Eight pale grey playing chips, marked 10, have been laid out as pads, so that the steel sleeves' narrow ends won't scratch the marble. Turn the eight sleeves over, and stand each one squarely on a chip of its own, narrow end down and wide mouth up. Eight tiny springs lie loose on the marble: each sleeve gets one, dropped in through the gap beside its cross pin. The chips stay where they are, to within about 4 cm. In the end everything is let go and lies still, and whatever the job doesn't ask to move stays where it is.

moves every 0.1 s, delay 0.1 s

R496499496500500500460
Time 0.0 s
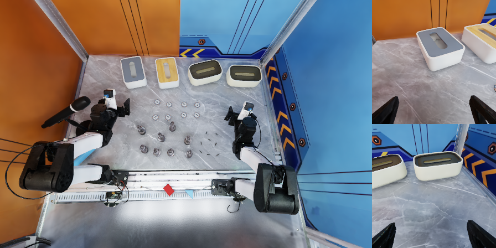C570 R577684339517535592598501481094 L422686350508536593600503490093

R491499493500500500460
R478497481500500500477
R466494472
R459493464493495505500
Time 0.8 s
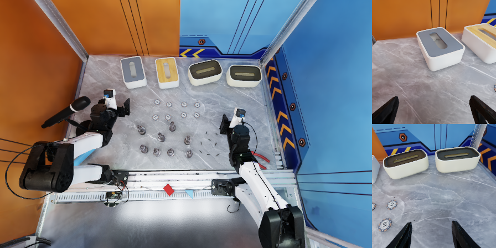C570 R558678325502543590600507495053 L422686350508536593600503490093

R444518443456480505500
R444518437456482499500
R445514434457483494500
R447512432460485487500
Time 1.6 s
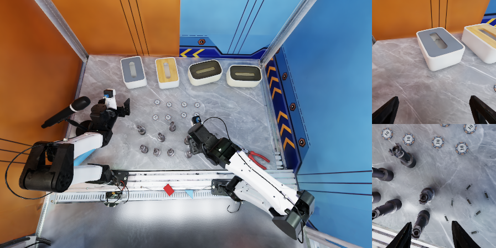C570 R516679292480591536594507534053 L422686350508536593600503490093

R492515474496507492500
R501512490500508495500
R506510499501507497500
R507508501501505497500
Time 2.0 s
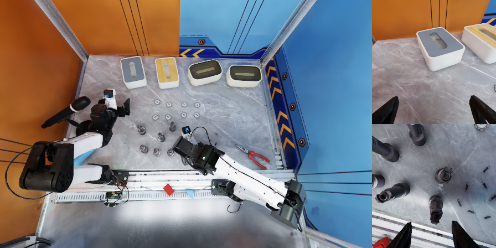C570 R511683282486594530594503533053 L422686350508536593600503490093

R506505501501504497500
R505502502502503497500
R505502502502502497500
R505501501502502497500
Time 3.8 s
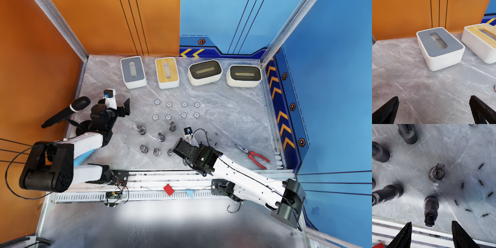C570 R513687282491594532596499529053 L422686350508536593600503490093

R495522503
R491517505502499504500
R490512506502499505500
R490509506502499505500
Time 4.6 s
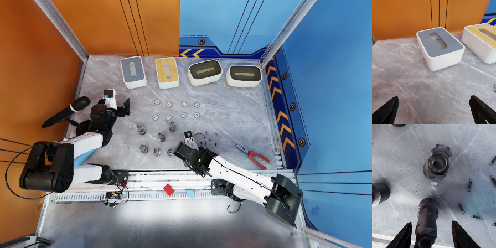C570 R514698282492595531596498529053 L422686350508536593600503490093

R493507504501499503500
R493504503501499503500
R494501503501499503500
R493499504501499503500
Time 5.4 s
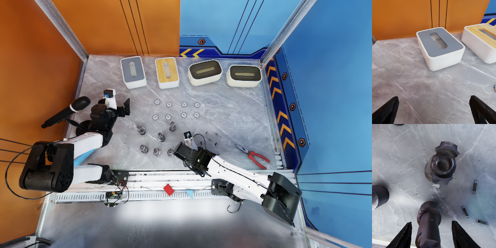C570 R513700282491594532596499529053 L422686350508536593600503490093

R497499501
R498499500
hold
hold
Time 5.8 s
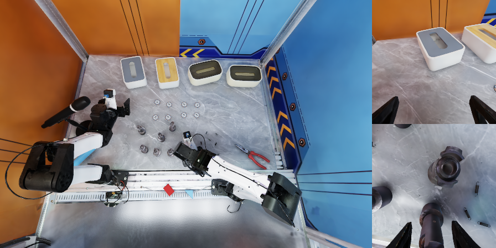C570 R512700283490594532595500531053 L422686350508536593600503490093

hold
hold
R500500500500500500460 L500500500500500500467
R500500500500501500460 L500500500500500500467
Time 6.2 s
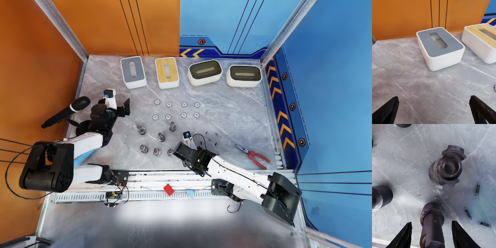C570 R512700282489594532595500531044 L422686350508536593600503490086

R500500500500501500477 L500500500500500500481
R500499500500500500489
R500499500500500500489
R500500500500500500489
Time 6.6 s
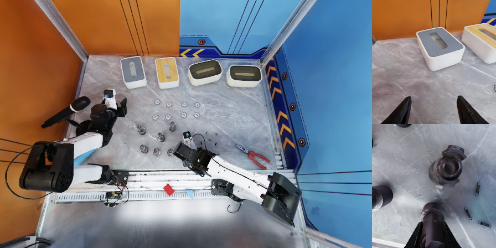C570 R512700282489594532595501531024 L422687350508536593600503490060

R500495500499502503490 L503496497
R500490500498504507490 L507493494
R499476499494509516490 L516481484
R498463499492513525490 L525470475
R495451501491516532490 L532461467505506493500
R491447502490516536490 L533462462508512486500
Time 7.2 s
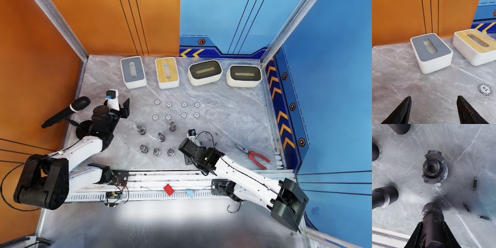C570 R514695283479594528597516521024 L430678345513532594599502486060

R486445505489514538490 L534468459509518481500
R482441508489512540490 L541467459509523479500
R476435514490509543490 L548460459510528477500
R472427519492507545490 L550453459511531476500
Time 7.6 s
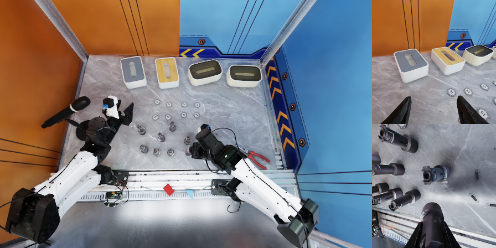C570 R515683285456587523589546497024 L440666333532516593595489469060

R467422525494504548490 L550451457511533477500
R464416530497502550490 L550449456511534477500
R461410536499498551490 L551447455510535478500
R460406541501494552490 L551446454510536478500
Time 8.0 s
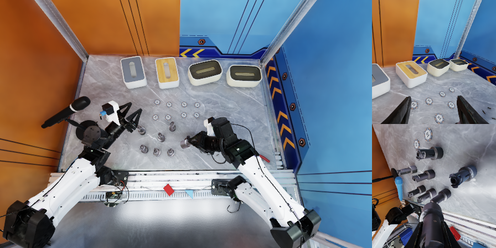C570 R511670292430568521564573476024 L455653322561495579576475440060

R461403544504489550490 L551446457510535479500
R463399543508486548490 L550443460510535479500
R469405534511484539490 L544449472510529482500
R475411524514484532490 L537450480511524483500
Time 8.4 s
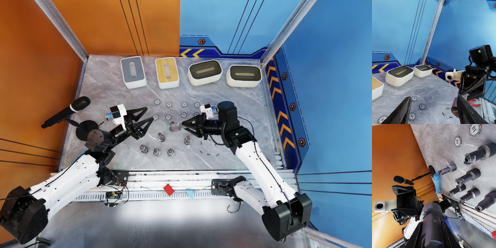C570 R502655306409537517530589466024 L472644311582480554546467418060

R483426512515486524490 L524460487510517486500
R488439505515488518490 L515464489510512488500
R493453500513491512490 L506470491508507491500
R495461499513493509490 L503475492507505493500
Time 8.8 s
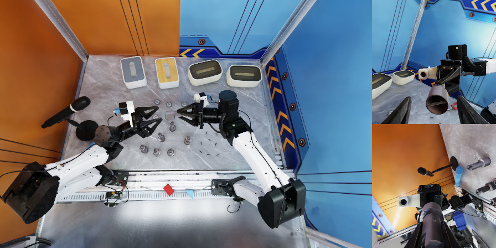C570 R497643312402519511515594469024 L481639309587471539529467410060

R497465499513494507490 L502480495505503495500
R497468499513495506490 L502484496504502496500
R497469500512495506490 L502487498503502497500
R497469500512496506490 L502487498503501498500
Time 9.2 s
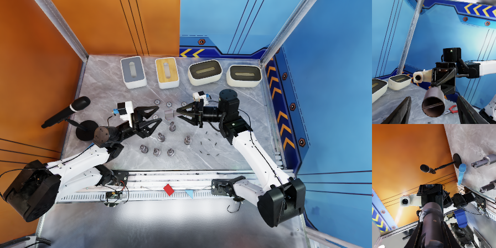C570 R497641312402516509513595470024 L481636308587467536526469409060

R498472500512496505490 L502490499
R499481500509498504490 L501494499
R500490500506499502490
R500497500
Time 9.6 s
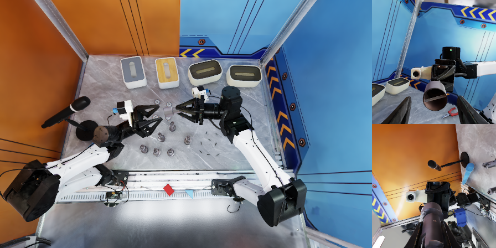C570 R496634312401511507509597479024 L481633308587464534525471408060

hold
hold
hold
hold
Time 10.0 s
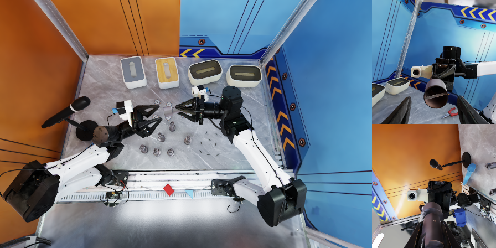C570 R496633312401510506508598481024 L481633308587464534525471408060

hold
hold
hold
hold
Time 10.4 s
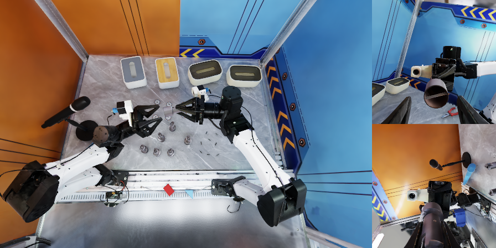C570 R496633312401510506508598481024 L481633308587465535525470408060

hold
L506499501500500500494
L511499502500500500494
L514499503
L510504507
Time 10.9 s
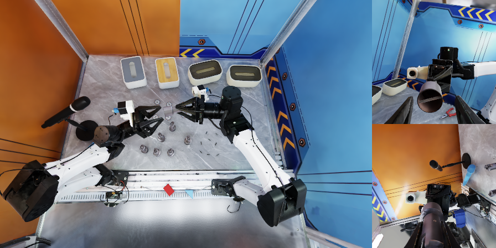C570 R496633312401510507508598481024 L483632307588464532522471407055

L507505508
L507504508499497500500
L509503507
L509502507
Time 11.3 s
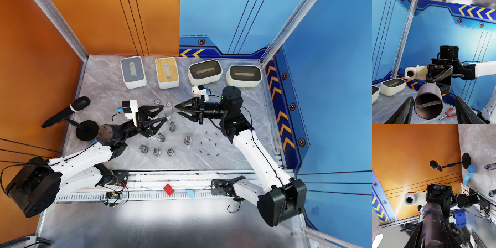C570 R496633312401510507508598481024 L486632307588465532522470407055

L508501507501497500500
L505501507501497500500
L503502506501497500500
L501503505500497500500
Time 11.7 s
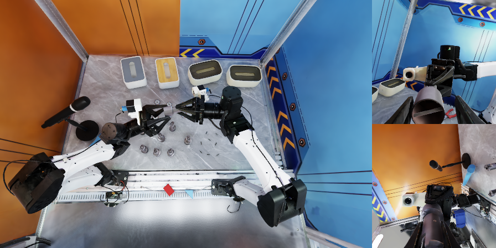C570 R496633312401510507509598481024 L489632308588465532522471407055

L500502505
L500502505
L500502505
L500502504
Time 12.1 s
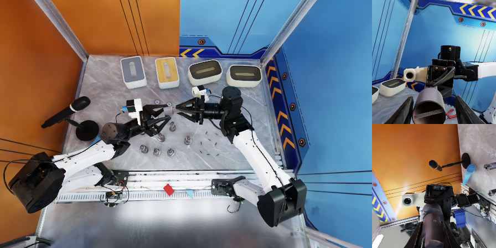C570 R496633312401510507509598481024 L489632308588465533523470407055

L500501503
hold
hold
hold
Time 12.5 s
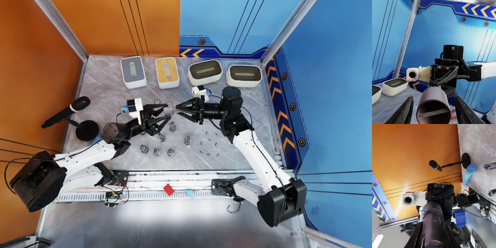C570 R496633312401510507509598481024 L489633309587465534524470408055

hold
hold
hold
hold
L500500499500500500468
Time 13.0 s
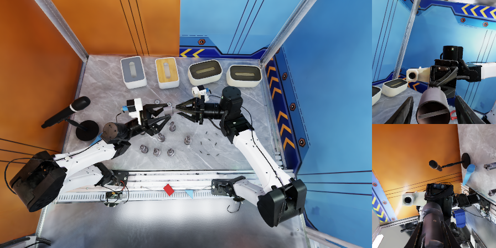C570 R496633312401510507509598481024 L489632309587465534524471408055

L500500500500500500468
L500500500500500500483
L500500499500501500489
L500500499500501500489
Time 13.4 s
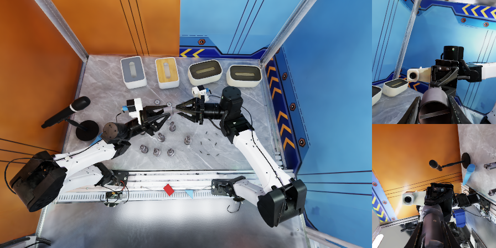C570 R496633312401510507509598481024 L489632310587465535525470408036

L500500499500501500489
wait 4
R500500501500500500539
R501500501500500500539 L500500499
R501500501499500500526 L499499498
R501503501 L496492498502499497490
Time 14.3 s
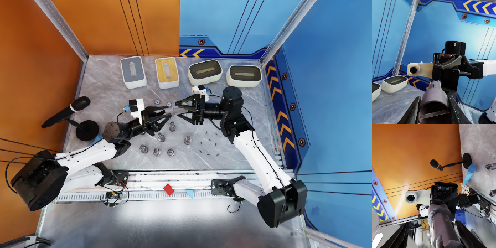C570 R496632312401509507508598482061 L490635310588468534524469408036

R501504501 L494490497503499496490
R501504501 L494490498503499496490
R506504501 L490490496503499496490
R510503500 L487491495503499497490
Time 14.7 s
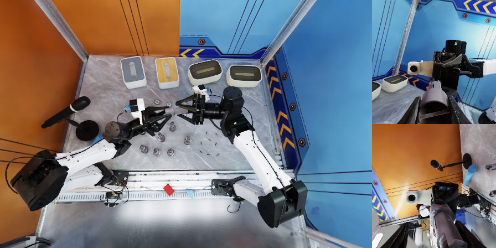C570 R496632312401509507508598482061 L490635310589468534524469408036

R527504497499500498500 L472495495501497500490
R541504491500500496500 L459497497499495502490
R529522478507501486500 L456509509493491510490
R508539466513500477500 L463523520487488518490
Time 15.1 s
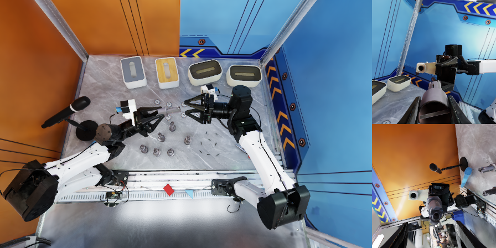C570 R506633313401512512509598483061 L481633309587468537528470409036

R486551461516497469500 L477541533481487525490
R481558466517497464500 L487553541477486530490
R484562475517496461500 L493553545477487531490
R487561480518495459500 L493550545479486531490
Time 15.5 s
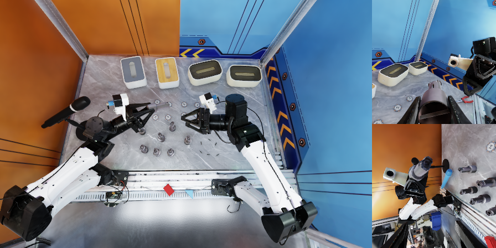C570 R502642302406533512533594502061 L473641317585492552546463419036

R490555484520493460500 L493548545481486532490
R491548487521490460500 L491546545482486533490
R493545490521488461500 L490543544483488533490
R495543491520487462500 L488541543483489533490
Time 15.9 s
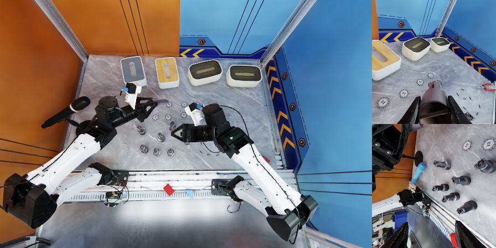C570 R495656294421561511561575526061 L472655331575530559566463435036

R497542491520485462500 L488540541483491533490
R498540492519483463500 L487541539483492533490
R499538492519481464500 L486542536482493533490
R500537493519480464500 L486543533481495533490
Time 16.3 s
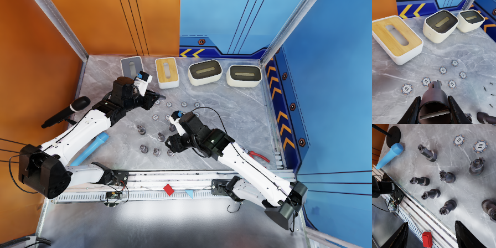C570 R491667289442581513573544552061 L471667346555561556581475448036

R502535493518479465500 L485545527479497532490
R502533494518478466500 L485546522478498532490
R503534495513485475500 L485544509479499528490
R504536495508492483500 L485540499481500525490
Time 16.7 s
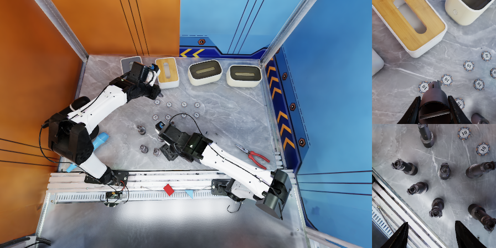C570 R487677285463591517567513574061 L470679359533583544589489455036

R507531498504497489500 L485530489484501520490
R507528500502500492500 L488520486488502515490
R506520501502500494500 L491510487492502510490
R504514500501500495500 L493505489494501507490
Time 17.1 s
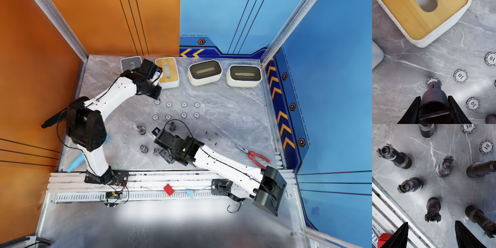C570 R487683284470593520564504577061 L467688360519592533590497456036

R505512499501500495500 L494503491496501506490
R505512498500500495500 L495503493496501505490
R506512497500500495500 L496503492496501504490
R506512497500500495500 L496503492496501504490
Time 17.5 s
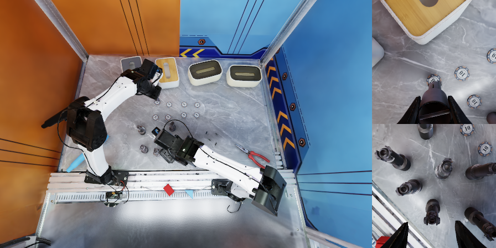C570 R487683285469593521564503577061 L467688359517593532590498456036

R506511497499500495500 L496503493497501504490
R504507498499500497500 L497503495498501503490
R503504499 L498502497
R503502499 L499501499
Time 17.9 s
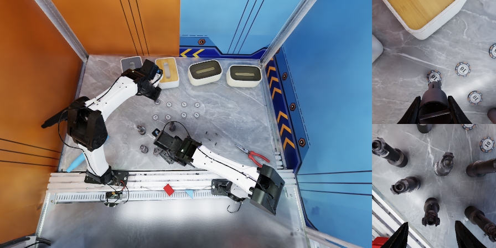C570 R488686285473594521564501577061 L466689358515595529590500455036

R502501499
hold
hold
hold
R501511499500500500490 L502503503501500499490
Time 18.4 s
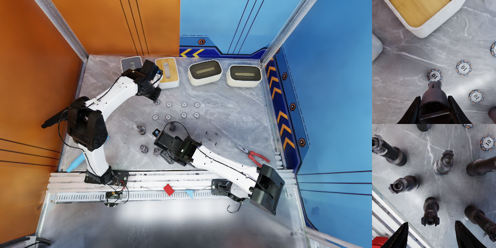C570 R488686284473594521564501577061 L466689357514595528589500455036

R500520499500500499490 L503505505503500499490
R499525500500500500494 L504507506503500499490
R494516502 L503506505503500499490
R492512503502500503500 L502509503
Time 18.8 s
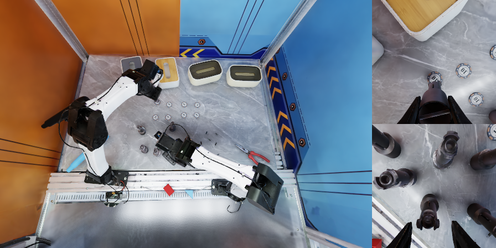C570 R491693283476595519564500577052 L467689359515594531589500455036

R491509504503500504500 L500511501
R492510503502500503500 L500513499
R493510503 L499513498
R493509503 L499513498
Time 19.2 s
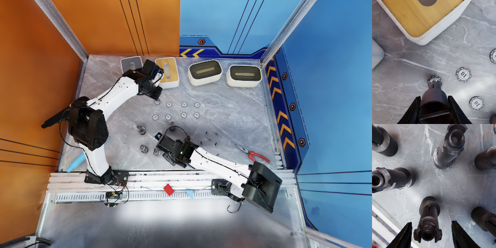C570 R490696283476595520563500577052 L467690360516593532589501455036

R493508502502500503500 L499512498
R494509502 L499512498
R494508502 L499512498
R493505503 L498511497
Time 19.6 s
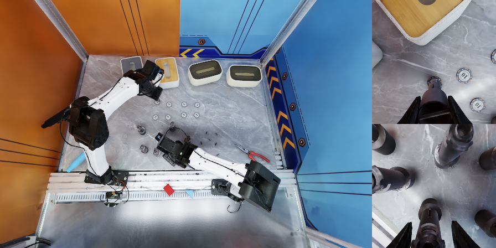C570 R490699283475595520563500578052 L468691360516593532589501455036

R493502503 L498510497
R494500503 L498510497
R495499502 L498509497
R496500502 L498509497
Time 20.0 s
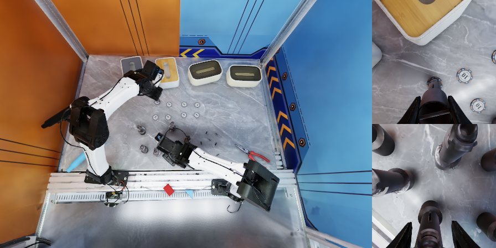C570 R489700284474594521563500578052 L468691360516593532589501455036

R496500501 L498507497
R498500501 L499504499
R499500500
hold
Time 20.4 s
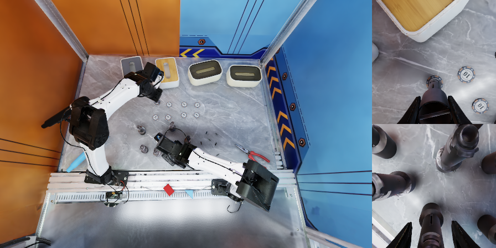C570 R488700284473594521563500578052 L467693359515594531589501455036

hold
hold
hold
R500500500500500500460 L500500499500500501525
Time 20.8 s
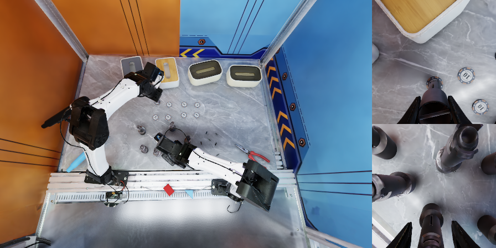C570 R488700284473594522563500578052 L467693360515594532589501455036

R500500500500500500460 L500500499500500501525
R500500500500500500478 L499501499500500501518
R501500500500500499487 L499501497
R501500500500500499487 L499501497
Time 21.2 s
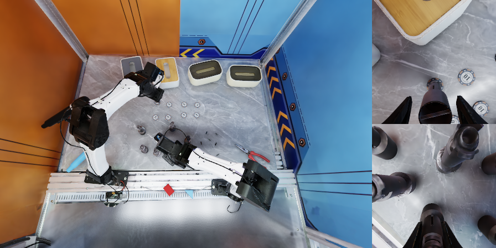C570 R488700284473594522563500578026 L467693360515593533589501455059

R501500500500500499487 L499501497
R501496500498503502490 L499496497500500498500
R501492499497505505490 L499490497502500495500
R502481501493511513490 L499474493508500487500
R503470502489516520490 L500455491514499479500
R503459506486520527490 L505437485521500471500
R497449510486522531490 L508429485525500466500
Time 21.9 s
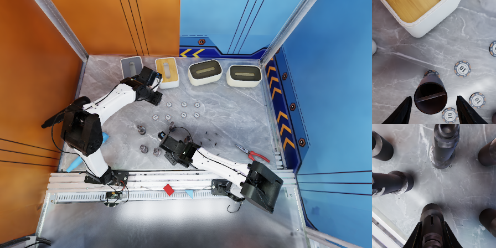C570 R491699284469593518571510570026 L466690354522590537589497454059

R492445513486521535490 L510433480525502464500
R490444513485520537490 L512437476523504463500
R490443514485518538490 L513440472523506462500
R489439516485517539490 L514439469523507462500
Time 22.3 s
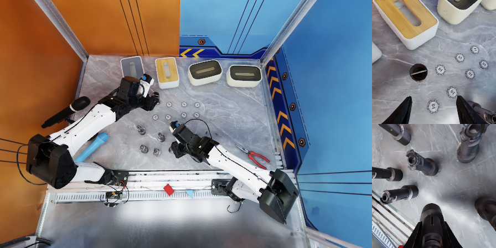C570 R494688289451586515581538545026 L467675344546570554585481451059

R487433518486515541490 L514438466523509462500
R487429520487513543490 L514435464524511462500
R488424521487511544490 L514434460524513463500
R490421521488508545490 L513434457524515463500
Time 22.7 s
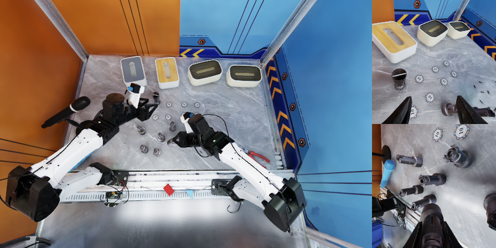C570 R495677295432572515573566516026 L468663332567540562574466442059

R491414521488505545490 L513432454524517464500
R492408522489502546490 L514432450524519465500
R494402522491498545490 L516432449525520467500
R495397522493495544490 L517433448525520468500
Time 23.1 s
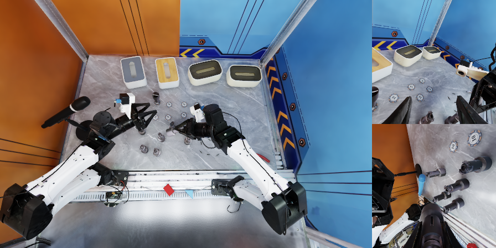C570 R497664304414549516547587488026 L472650319582505557554459426059

R495402519497491537490 L519443460523517473500
R495411514501489531490 L521453471520515477500
R496426505506489523490 L515466484516510482500
R497439499508490517490 L510474490512507486500
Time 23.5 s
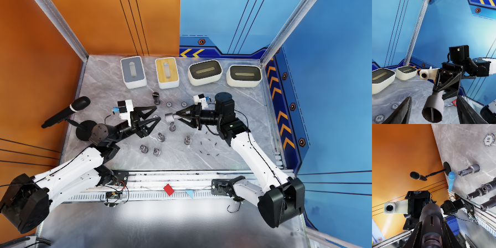C570 R496647313404524514520594472026 L480639310588477542532464412059

R498451495510491512490 L501474491511504489500
R498457496512492510490 L498474490510503491500
R499461496513494508490 L497480492507503494500
R500463497514494507490 L499486494505503496500
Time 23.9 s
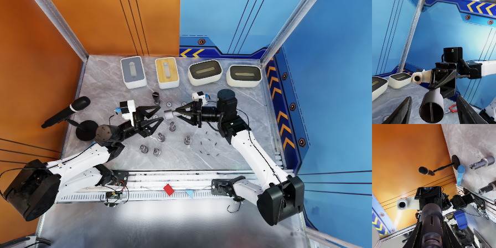C570 R496642313402518510514594468026 L482636309587468537527467409059

R500465497514495506490 L500489495504502497500
R500465497514495506490 L500491496503502498500
R500468498513496506490 L500492496503502498500
R500477497511497504490 L500494497
